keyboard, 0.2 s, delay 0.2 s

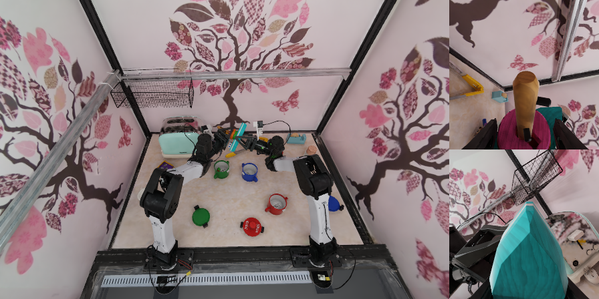R 62 644 624, -92 -21 32, 15 57 81, 58. L 15 630 636, 62 3 78, 21 -97 -13, 57. Camera 879, -1 76 65, 100 1 0

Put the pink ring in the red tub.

R> x41 L> r1 x52
